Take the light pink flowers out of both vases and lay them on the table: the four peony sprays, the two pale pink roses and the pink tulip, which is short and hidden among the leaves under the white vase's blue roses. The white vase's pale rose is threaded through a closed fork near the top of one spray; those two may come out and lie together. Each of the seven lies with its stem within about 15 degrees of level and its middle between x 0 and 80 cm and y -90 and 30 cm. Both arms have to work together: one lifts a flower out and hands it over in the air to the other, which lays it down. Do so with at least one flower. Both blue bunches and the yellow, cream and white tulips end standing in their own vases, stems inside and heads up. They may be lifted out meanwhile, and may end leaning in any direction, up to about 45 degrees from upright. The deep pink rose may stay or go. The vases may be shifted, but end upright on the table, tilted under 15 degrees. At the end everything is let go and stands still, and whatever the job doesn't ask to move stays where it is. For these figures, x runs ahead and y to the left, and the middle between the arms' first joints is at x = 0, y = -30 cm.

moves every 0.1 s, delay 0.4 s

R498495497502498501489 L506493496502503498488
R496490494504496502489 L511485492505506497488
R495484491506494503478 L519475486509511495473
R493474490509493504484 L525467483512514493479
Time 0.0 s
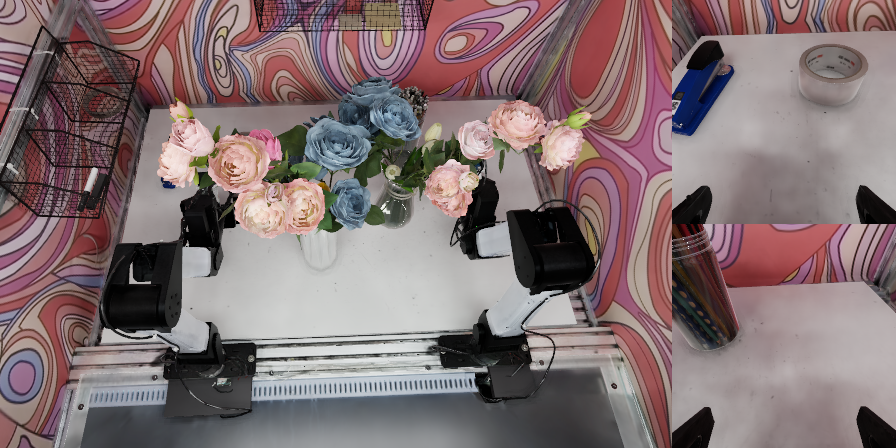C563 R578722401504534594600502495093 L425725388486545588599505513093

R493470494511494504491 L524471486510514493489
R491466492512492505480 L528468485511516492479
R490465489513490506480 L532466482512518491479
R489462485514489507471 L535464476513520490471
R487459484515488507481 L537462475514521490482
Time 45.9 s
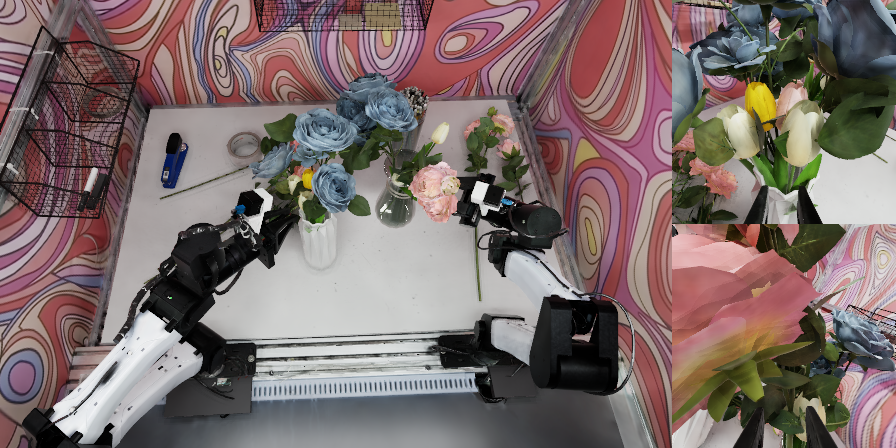C563 R544664356407481532537458583027 L482671346571516569571489430017

L500503500
L500503500
L500503500
L500503500
L500503500
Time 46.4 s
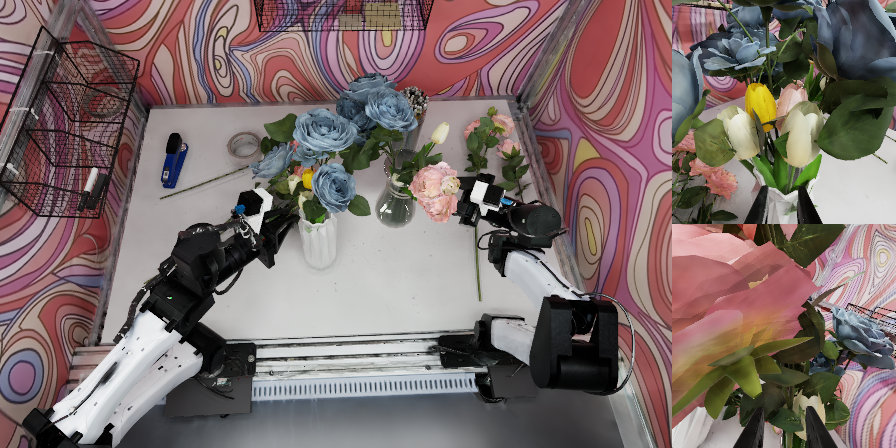C563 R545664357407481532537459583027 L482671346571516569571489430017

R495499502 L501503502500503501494
R491498504499500499500 L502504504500507502494
R485496508 L505505506501513502494
R482493511499502499500 L508503506503518502500
R481491514 L511499503506523502500
R481492515501503499500 L514495501508525501500
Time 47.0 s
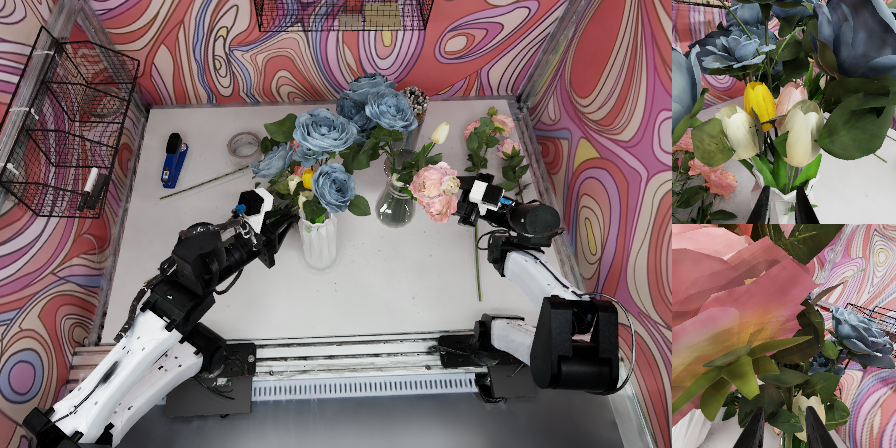C563 R544665357407481532537459583027 L482672346571517568570489430013

R486493514501503499500 L513490496508521500500
R490493512502503499500 L511488491508516499500
R495494510501503499500 L507489490508510499500
R498495507 L504488492508507499500
R500494505 L502490494507504499500
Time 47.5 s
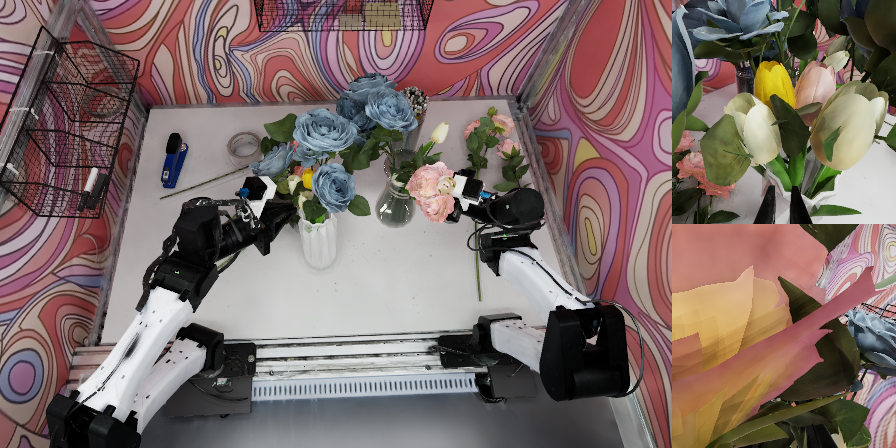C563 R535664358407483531536461585027 L482677352579523556560488421009

R500492503 L501491496506503499500
R500491502503500500473 L501492497505502499500
R500491502504499500473 L500496499503501499500
R500492501503499500489
R499497500501499500491
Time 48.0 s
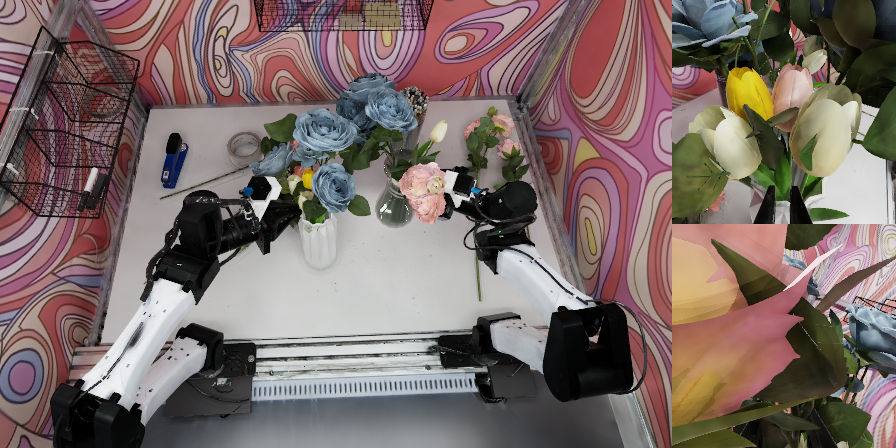C563 R533665361407484534538462584027 L485676351585521549552490415009

R500497498501499500491 L500502500
R500498498501499500491 L500503500
R499489495 L502504501
R499481492 L504504502
R499468487 L507505504
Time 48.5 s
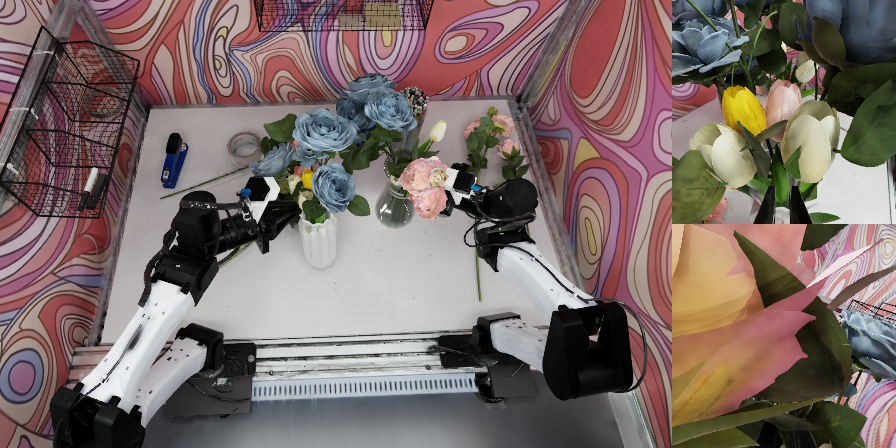C563 R533663362408483535539460583009 L485674350586518548550494414009

R499462482 L510507507
R498472486 L509507506
R498475488496500500492 L508506507498498501500
R498478490494501499492 L507506508497498501500
R499482493494502499492 L506504507498498500500
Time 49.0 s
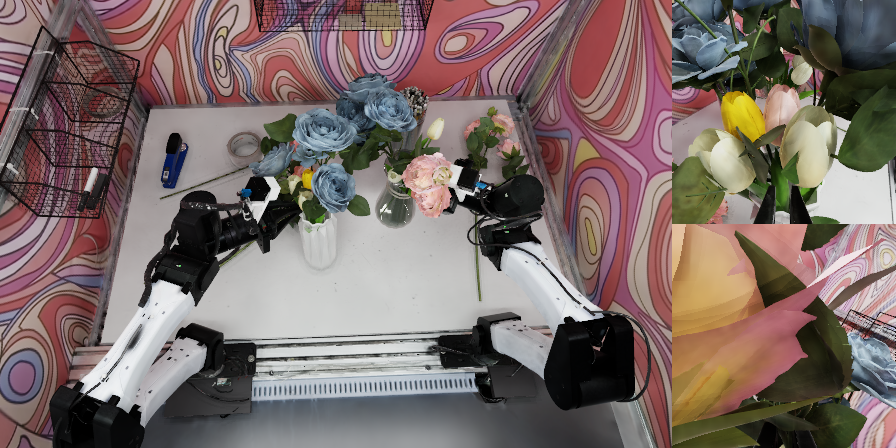C563 R533655359407482533538458582009 L486673350586517548550495413009

R500475490496502500492 L507502507
R500474489496502500492 L507500507
R499475491495502500492 L507501507
R500471489496502500492 L507501508498498499505
R500470488496503499492 L508501508498498499505
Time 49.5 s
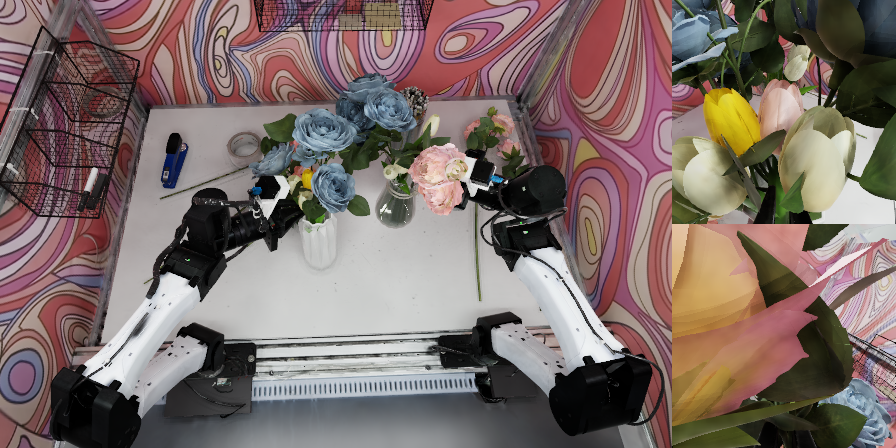C563 R533641353407481531536456582008 L489676352586519548549494413009

R500472489496503499492 L508500507
R499470488496503499492 L509499507
R500471488495503499492 L509498508
R500474490495503499492 L509498508
R500474491494503499492 L509498509
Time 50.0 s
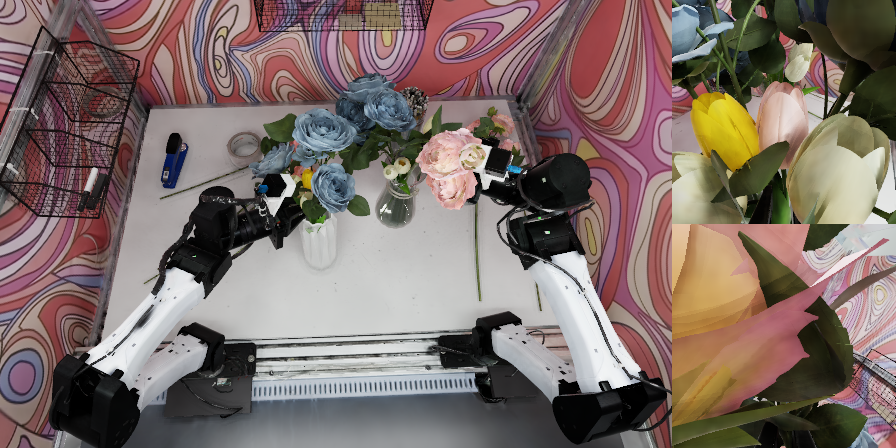C563 R532626347407481531536456582008 L491677354586519547549494413013

R499477494494503499493 L509498509
R499478494494503499493 L509498509
R499490501493503498493 L507499507
R499495503493503498493 L504499506499497500500
R498497504494503498493 L503499505
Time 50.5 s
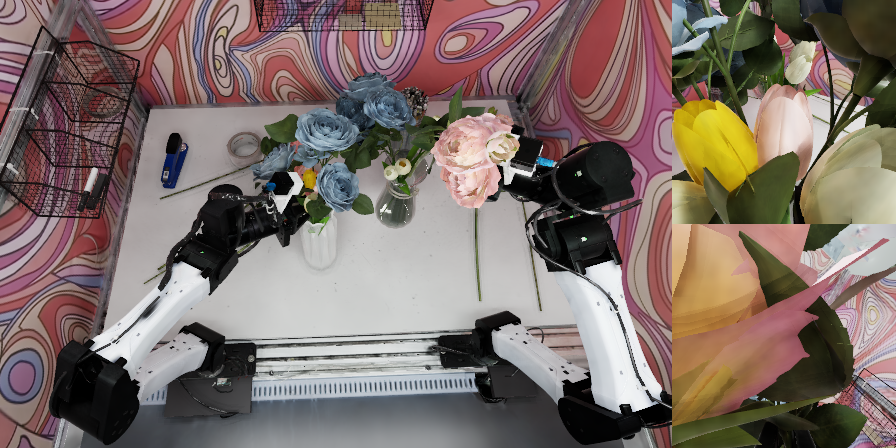C563 R533609338407479530536454581008 L494677355586519547549494413013

R498495502495502499493 L502499504
R499494501496503499493 L502499504
R500496502497503499493 L502500504
R500497502497503499493 L501500503
R500499503497502499493 L501501502
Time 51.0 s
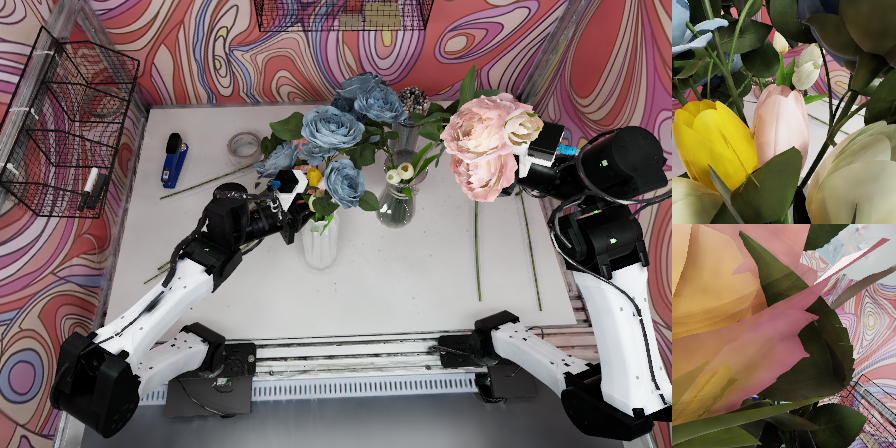C563 R532600335407480531536456582008 L496677356586519548549494413013

R499499504497502499493 L500500501
R499498503497502499493
R499499503498502499493
R499502504498502499493
R499504505498502499493
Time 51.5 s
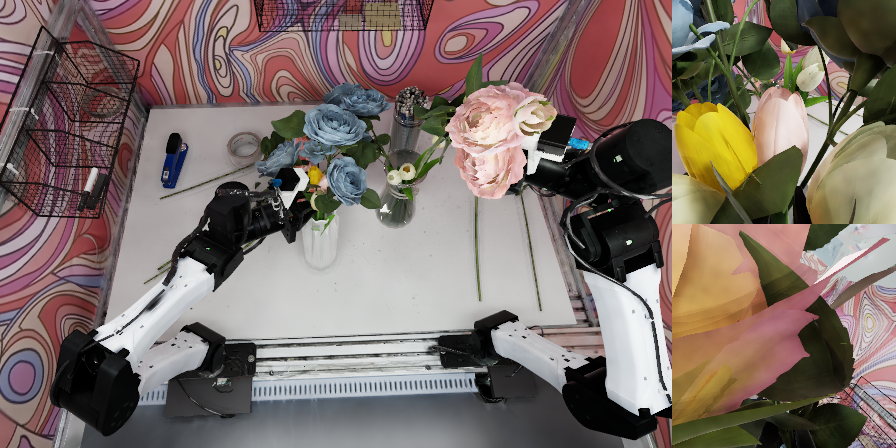C563 R532596333407481531537457583008 L496677357585519549550494414013

R499505505498502499493
R500505505
R500505505
R500504505
R500504504
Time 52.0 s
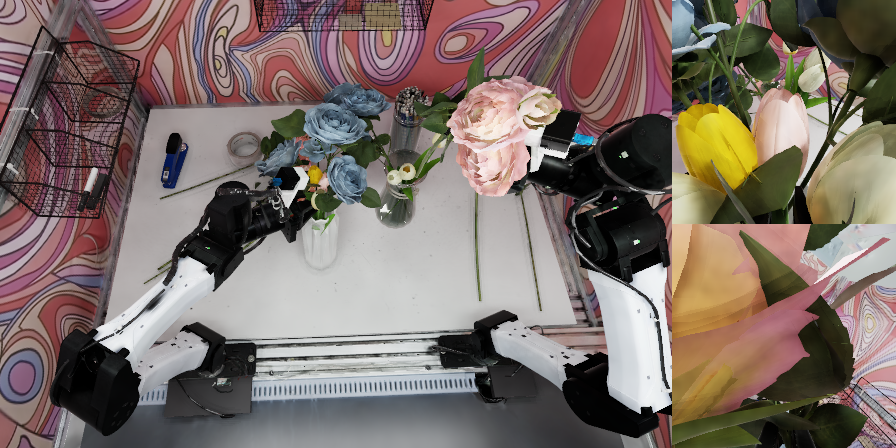C563 R532594333407481532537458583008 L496677357585519549551493414013

R500504503
R499503503
R499503502
R499503501
R499502501
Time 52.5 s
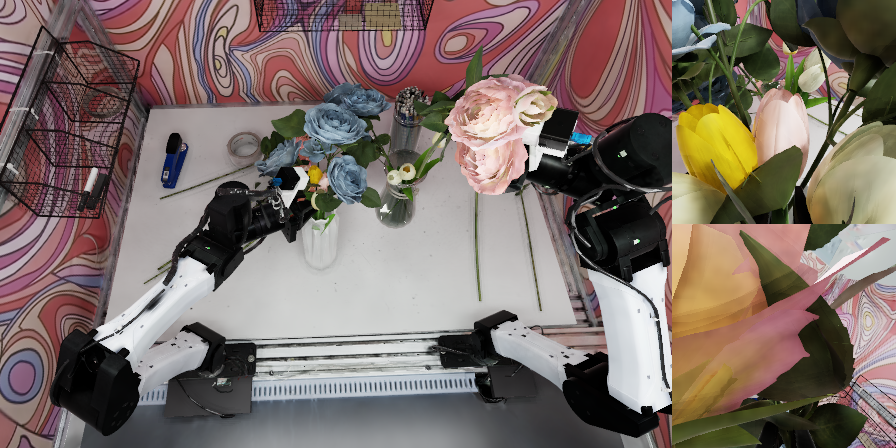C563 R532595333407482533538458583008 L496677357585519549551493414013

hold
hold
hold
R499494494496500500493 L500500501500500500496
R497488489491501500493 L499500502
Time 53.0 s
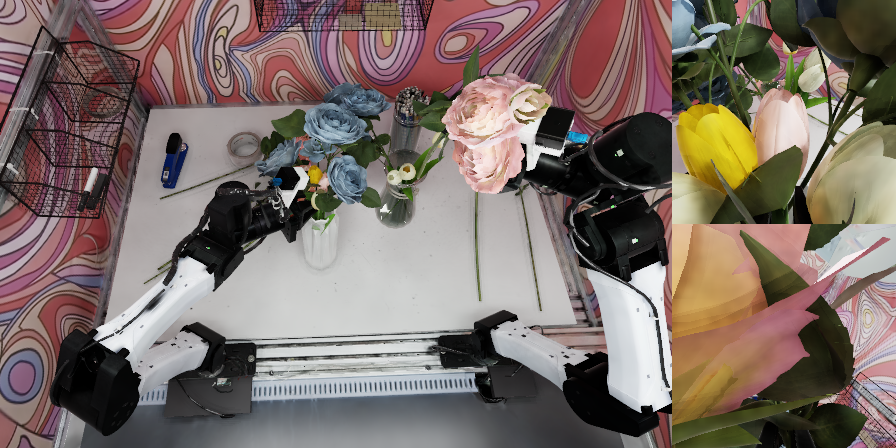C563 R532596334407482534538458583008 L496677357585519549551493414013

R496501498490503497493
R498519510489506494493
R498539524487508490493
R495548523488507488493 L501500501
R494550518491505487493 L502500502
R493550513493504486493 L502500502
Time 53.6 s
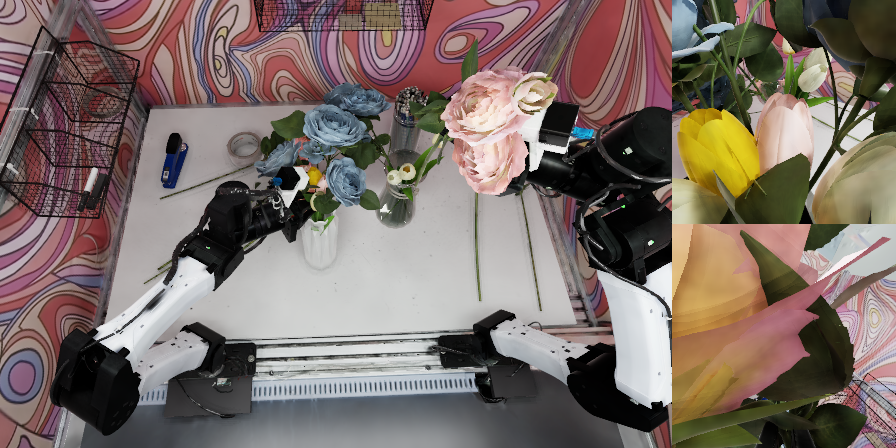C563 R531593331407485534537463585008 L496677357585519549551493414009

R496535508496503490493 L502500501
R496533503498502490493 L502500501
R496535499498502490493 L503500501
R495541495498501488493 L503501502
R498530495499502491493 L502500502
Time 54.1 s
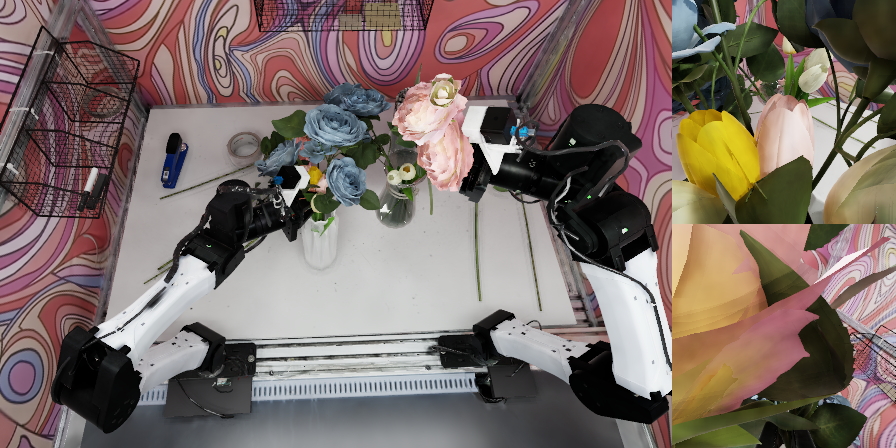C563 R527612339409506541537470588008 L497677358585520549551493414009

R499529495500502490493
R498531494500502489493
R497538491499501487493
R499530494499501490493
R501530495499501490493
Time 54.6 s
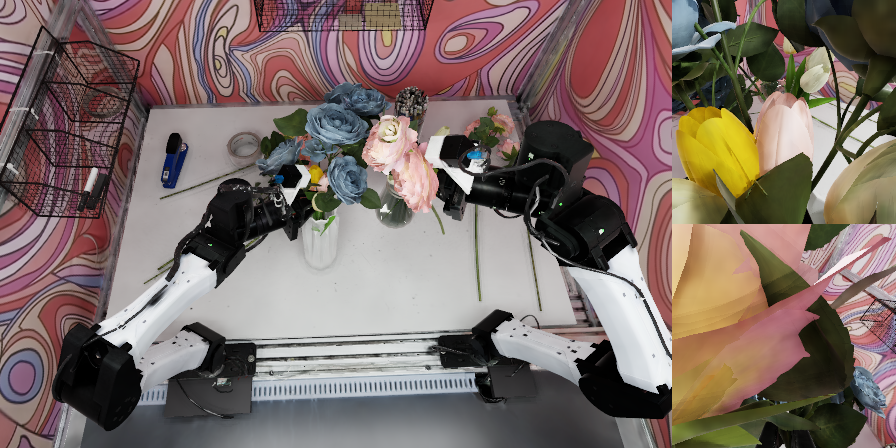C563 R525628339412522541534469589007 L497677358585520549551493414009

R500531494500501489493
R498538490499500488493
R499529492500500490493
R501529495500502490493
R500530495500502489493
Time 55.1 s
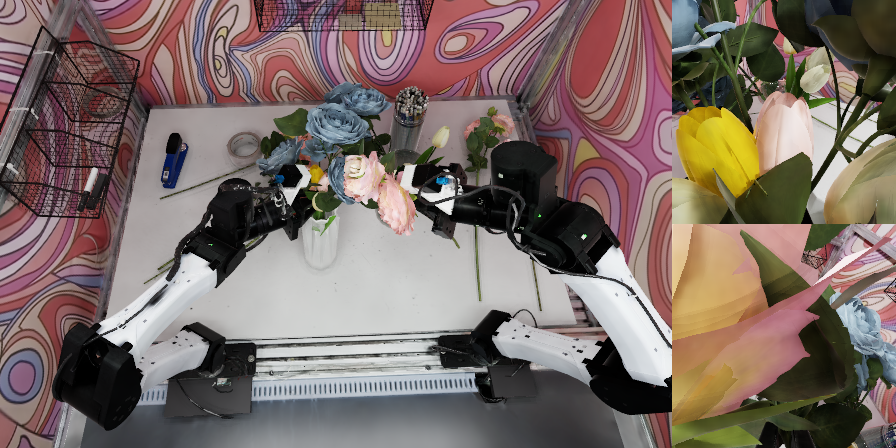C563 R523642337416537541529467590007 L497677358585520549551493414009

R499537492499501488493
R500529495499501490493
R500529497499502490493
R499530497499502489493
R496539495498502487493
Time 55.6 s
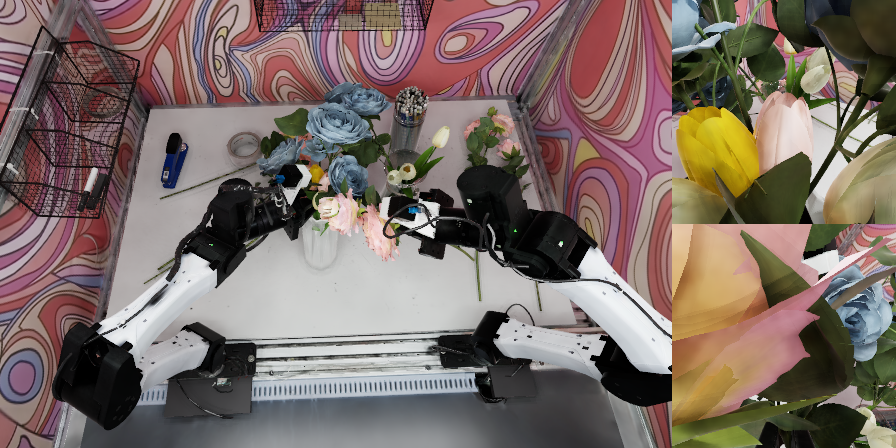C563 R521658332424552538522465591007 L497677359585520549551493414009

R497531497498502490493
R497531499498504490493
R496532500497505490493
R493539498496505487493
R495531500497504491493
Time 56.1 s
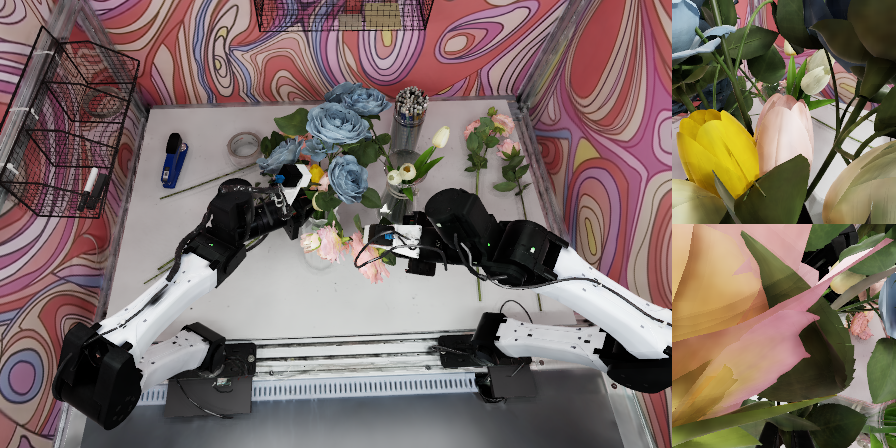C563 R521672329434566536514463592007 L497677359585519549551494414009

R495530500497505491493
R494531501498506491493
R489537500497506489493
R491531501497505492493
R491530503498506493493
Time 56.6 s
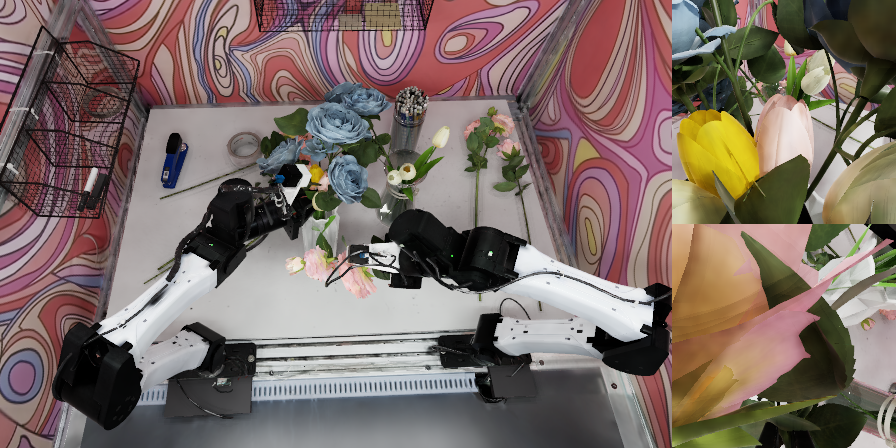C563 R519687328448577536509463593007 L497677359585519549551493414009

R489530504499507493493
R486537503498507491493
R488531503498506493493
R489530505498507493493
R487530506499508494493
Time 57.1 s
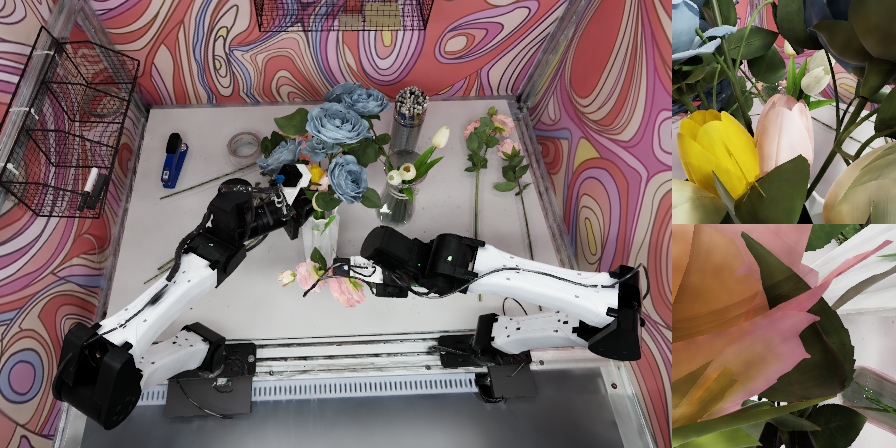C563 R517701327463586535506464593007 L497677359585519549551493414009

R485537507499508492493
R487528505499506494493
R487525507500506496493
R486522508500506498493
R485523508500506498493
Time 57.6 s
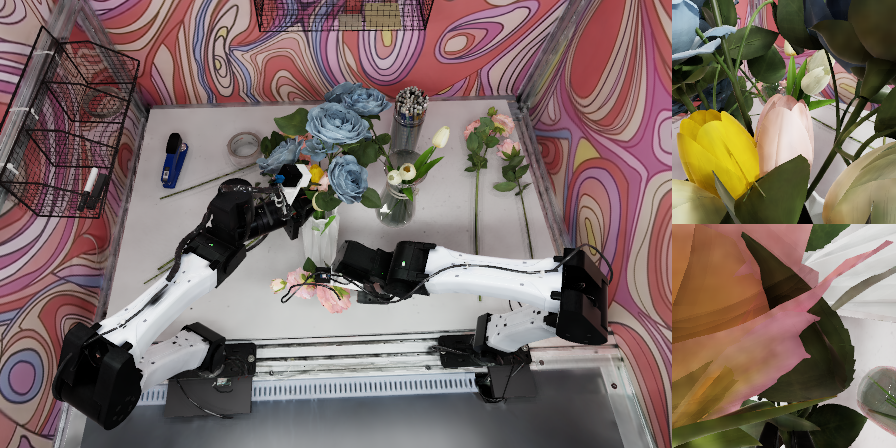C563 R514716328479591535505465594007 L497677359585519549551493414009

R486521507500505499493
R487510506501504501493
R489507505501503503493
R491506504501503503493
R493509502500503502493
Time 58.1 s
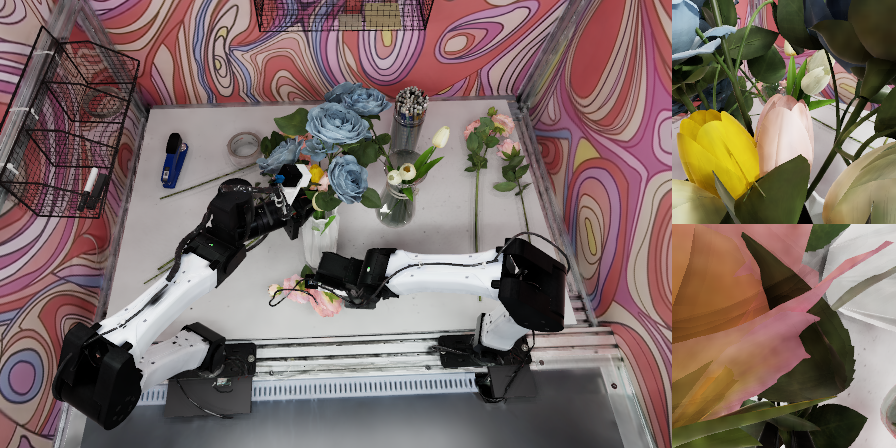C563 R511730329492593534506466594007 L497677359585519549551493414009

R496511501
R498512500
R500512500
R501513500
R501513499
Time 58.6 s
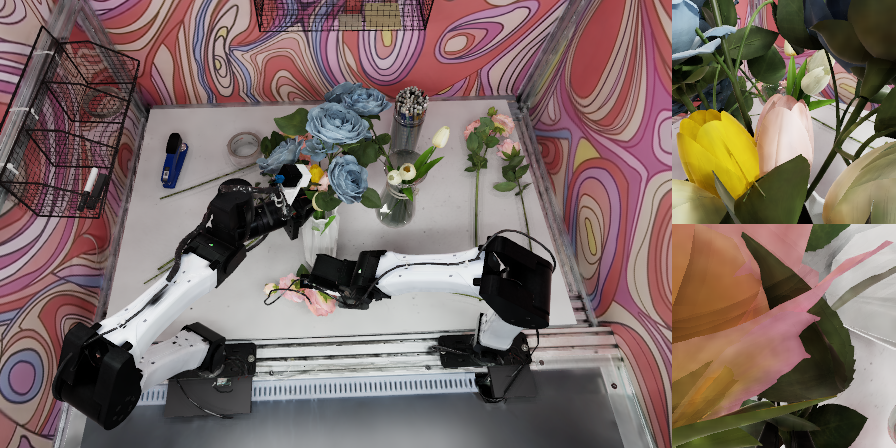C563 R509733331491593536508465593007 L497677359585519549551493414009

R501510499
R501507499
R501505499
R502504499
R503504499
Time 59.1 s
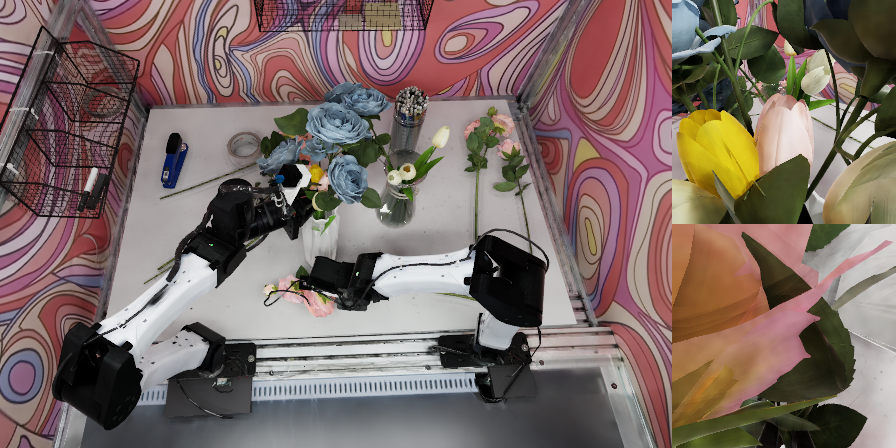C563 R508737331491593536509465593007 L497677359585519549551493414009

R502503499
R502502499
R501501500
hold
hold
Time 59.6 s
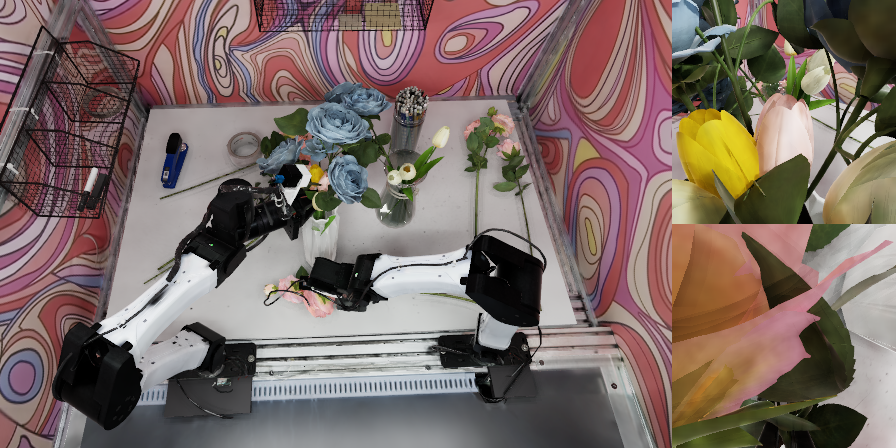C563 R508738331491593536510465593007 L497677359585519549551493414009

hold
L501501500
L503501501
R500500500500500500521 L503501501500501500491
R500500500500500500521 L502501501500501500491
R500500500500500500516 L501501502
L501501502
L502501502
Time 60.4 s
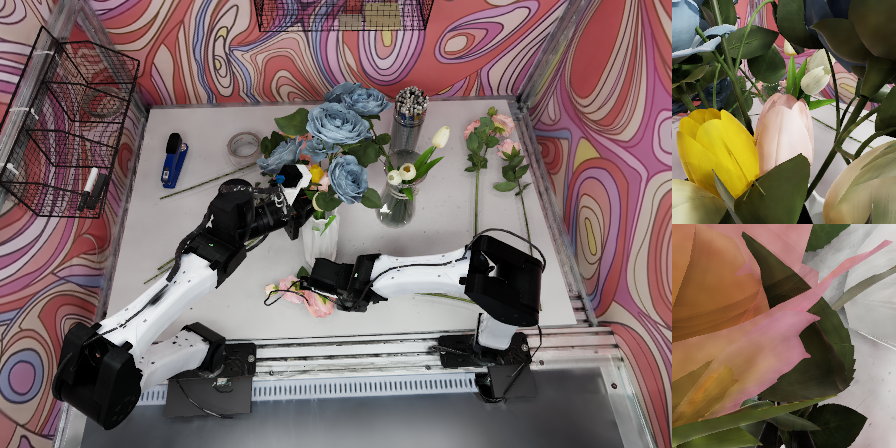C563 R508738331492593536510465593009 L497677359585519549551493414007

L502501501
R501490496 L498498500
R502480492 L494496498
R503461488500499501500 L490486493501500497499
R502441487500499504500 L486476490503500495499
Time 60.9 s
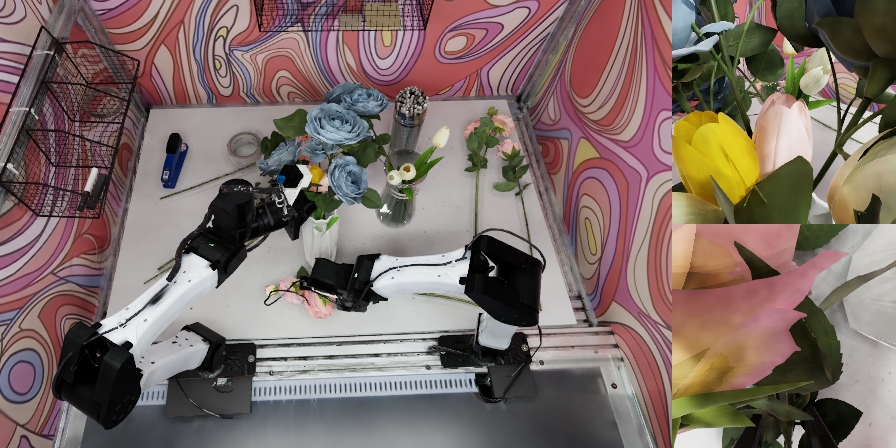C563 R508738331492593536510465593027 L498677359585519549551493414002

R501423494500499511500 L483462487505500491499
R505418499499498515500 L482455485506501489499
R511420502498497516506 L483453485506501489499
R515423503497495516506 L484451484505502489499
R515424504498493516506 L486445484505502490499
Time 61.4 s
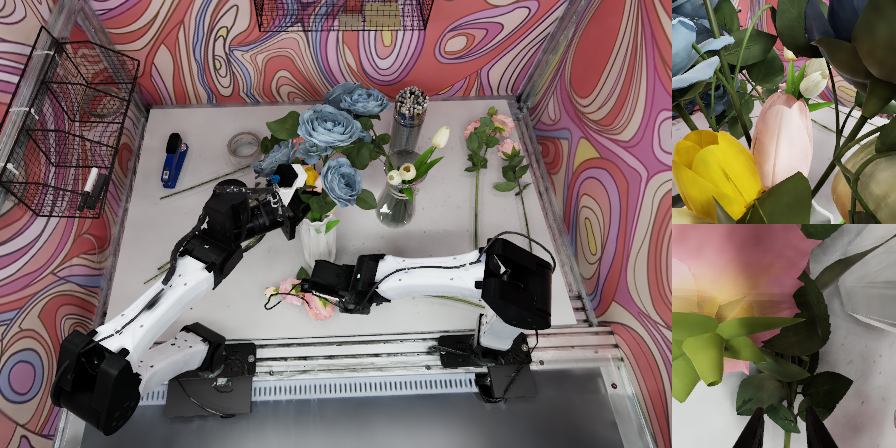C563 R509729328491593535509466594027 L495674357585516550551494414002

R515424502498492517500 L487439485505502490499
R510446499498493512500 L491451487504502493499
R506468496499494507500 L495470490502502495499
R502488494499495502500 L498487493
R500494495499496501500 L498493495
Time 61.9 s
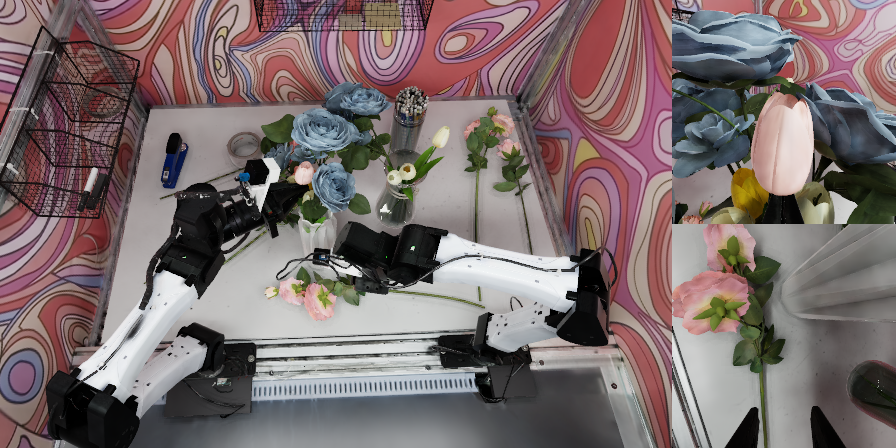C563 R513700330471590534515470594034 L489658354586502551551494414001

R498492497500497502500 L498492496
R497492498500497503500 L498492496
R497491499501498503500 L498492496
R498492500501498503500 L499492496
R499493500 L499493497
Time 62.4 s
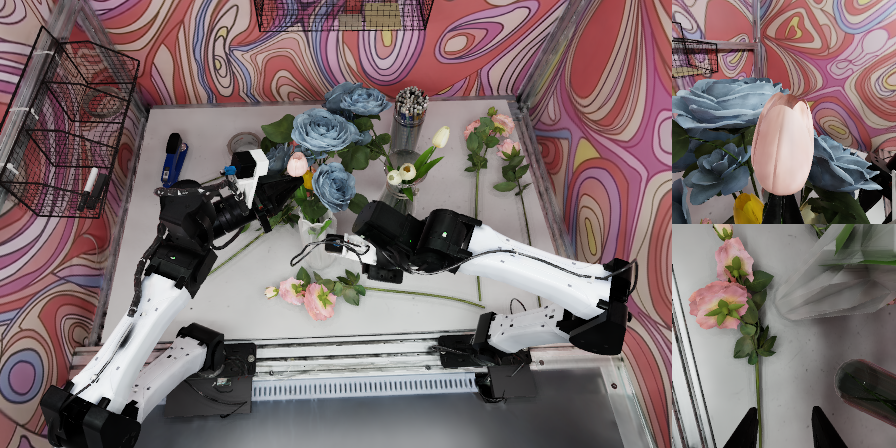C563 R515691330465588531514472595035 L487650352586497550550493414001

R499495500 L500495499
R500496501 L500498500
R500497501
hold
hold
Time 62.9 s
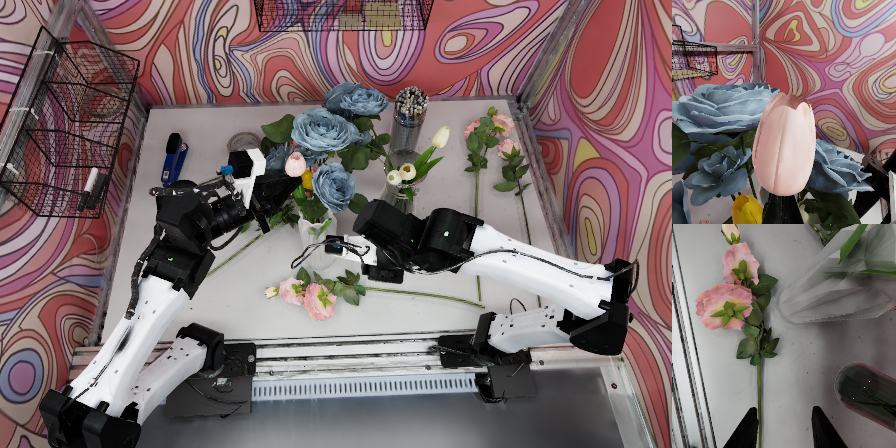C563 R515690330463588530512472595035 L487648351587496550549493413001

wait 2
R501491499500499503500 L498490500501497500499
R502481497501498505500 L496480499502495499499
R504467497501497509500 L493462498502490498499
R506458498501497511500 L491450497502487497499
R509455502500497512500 L492443498500484498499
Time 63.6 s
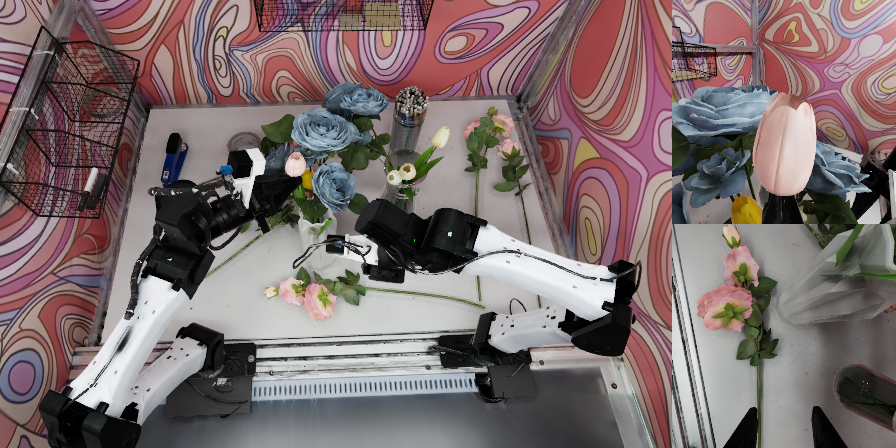C563 R515689329462587530512472595035 L487648350587496549549493413001

R509455504499496512500 L492445501497482499499
R508456506498496511500 L492449506493481500499
R506457506498495512500 L491454510491480501499
R505457506497494512500 L492460515490483503499
R504460507497494512500 L492460514490486505499
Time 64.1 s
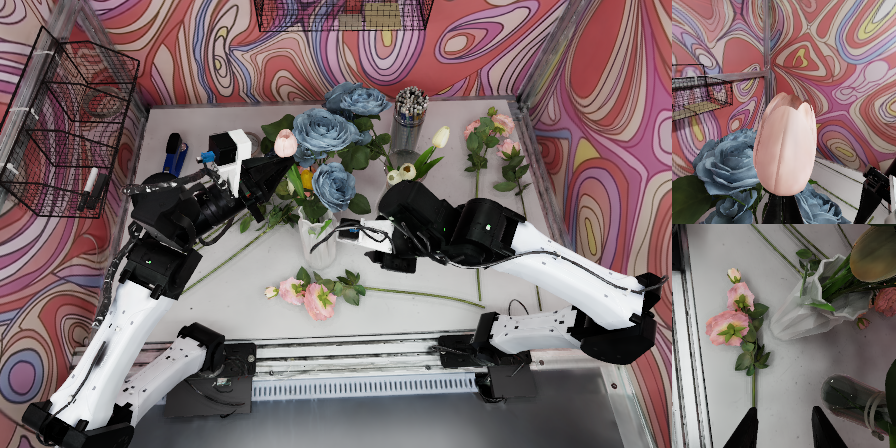C563 R516673331447579532515471595035 L485626347581488557557497418001

R503460507497493512500 L493458512491490505499
R501462506497492512500 L496457509492494505499
R500462505496492513500 L506461507492497503499
R500461505497492514500 L515464507492500502499
R500464503497492513500 L531487508493502498499
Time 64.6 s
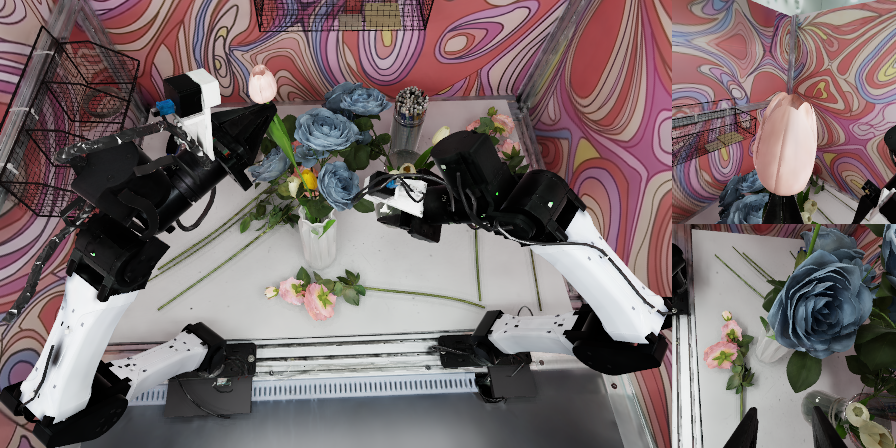C563 R520650336432565533520473594035 L481596346570484570569493428001

R499468503497492512500 L542509510493503494499
R498476502496492510500 L545528512492502494499
R498479503495493510500 L537516507498500489499
R499479505495493510500 L528502501505498483499
R499479506496494510500 L523499498506498481499
